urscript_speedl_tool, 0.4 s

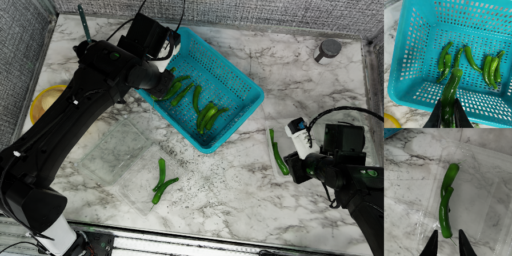R 271 674 114, -17 93 34, 93 4 37, 24. L -84 586 306, 19 91 37, 83 4 -55, 15. Camera 756, 0 96 29, 100 0 0

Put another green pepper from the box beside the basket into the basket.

speedl(in_tool([-0.037, -0.007, 0.088, 0.15, -0.31, 0.02]), a=5) # right
rq_move(190) # right
speedl(in_tool([0.018, -0.088, 0.222, -0.02, -0.19, -0.03]), a=5) # left
rq_move(220) # left
